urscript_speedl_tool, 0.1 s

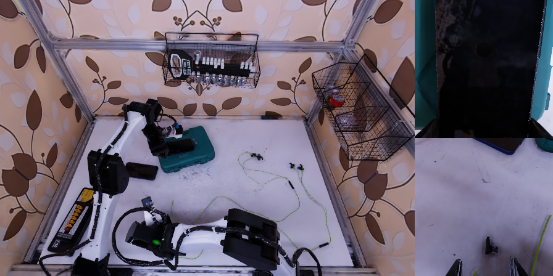R -192 837 306, -33 67 67, 91 2 43, 37. L -190 800 594, 22 97 3, 34 -5 -94, 72. Camera 890, 0 77 64, 100 0 0

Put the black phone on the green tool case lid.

speedl(in_tool([-0.001, 0.007, 0.005, -0.08, -0.03, 0.06]), a=5) # right
rq_move(152) # right
speedl(in_tool([-0.003, -0.001, 0.015, 0.00, 0.00, 0.00]), a=5) # left
rq_move(169) # left
